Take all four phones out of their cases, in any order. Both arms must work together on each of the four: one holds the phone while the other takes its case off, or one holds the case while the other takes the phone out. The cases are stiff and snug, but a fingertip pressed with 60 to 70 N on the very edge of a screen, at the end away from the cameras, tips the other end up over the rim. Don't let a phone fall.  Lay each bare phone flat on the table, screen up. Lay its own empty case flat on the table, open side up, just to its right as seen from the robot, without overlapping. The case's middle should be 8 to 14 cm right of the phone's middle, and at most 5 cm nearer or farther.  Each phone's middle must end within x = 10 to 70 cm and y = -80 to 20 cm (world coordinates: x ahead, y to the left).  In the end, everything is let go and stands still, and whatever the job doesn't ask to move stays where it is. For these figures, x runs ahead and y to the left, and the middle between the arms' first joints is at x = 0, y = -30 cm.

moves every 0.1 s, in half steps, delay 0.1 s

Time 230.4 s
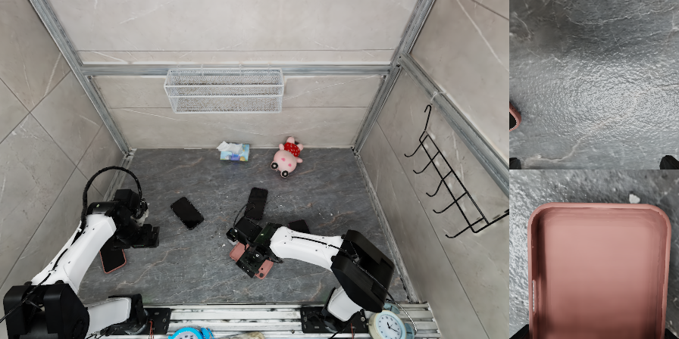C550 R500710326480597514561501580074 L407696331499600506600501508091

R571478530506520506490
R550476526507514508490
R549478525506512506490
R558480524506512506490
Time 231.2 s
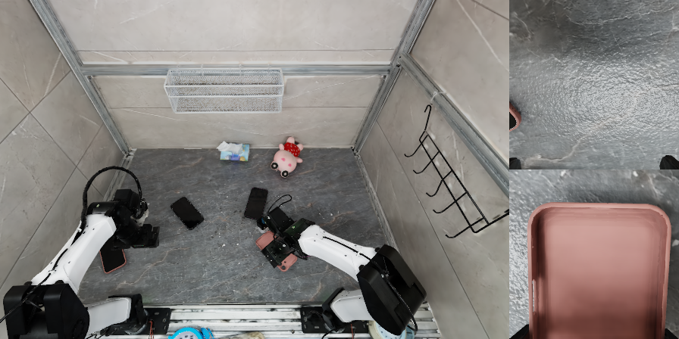C550 R521709333483597519576500565074 L407696331499600506600501508091

R575484526505516504490
R553482520505510504490
R550484517506508506490
R555486519506508506490
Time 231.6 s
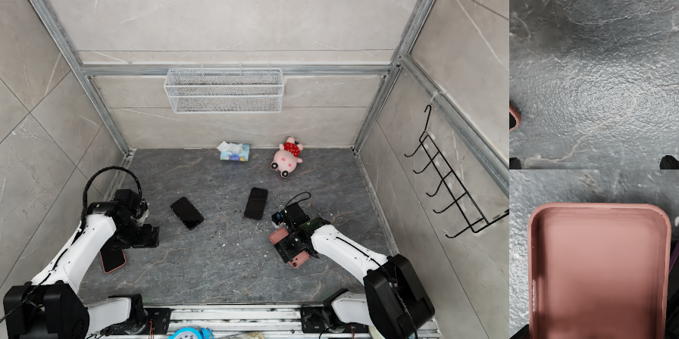C550 R532709336485597521582500557074 L407696331499600506600501508091

R572486525506512506490
R552484521507508505490
R549484520507506505490
R553486520507506505490
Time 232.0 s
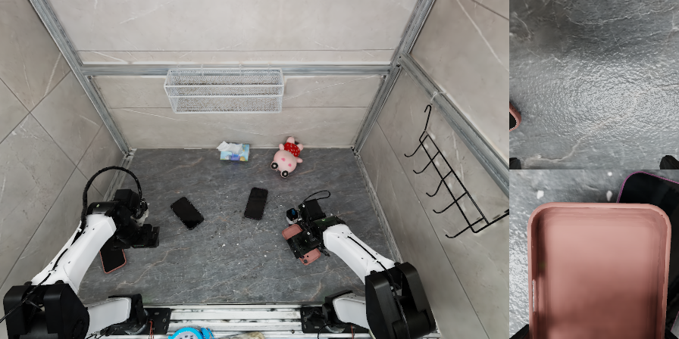C550 R544710339487596523587500549074 L407696331499600506600501508091

R572484528507512505490
R550484522509506504490
R546484524509504504490
R553484527510506506490
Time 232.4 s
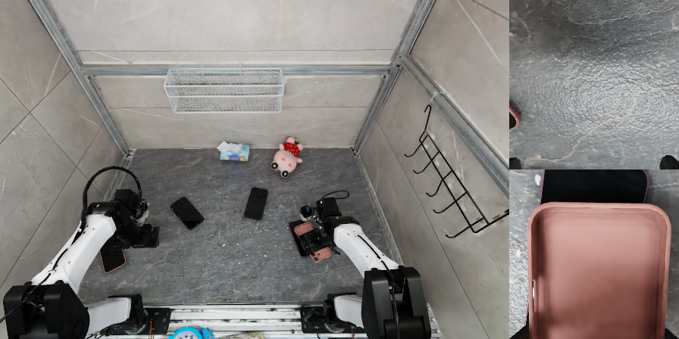C550 R555710342489596525591500541074 L407696331499600506600501508091

R571484535510512506490
R551484532509508504490
R548480539514506504490
R551476547516506504490
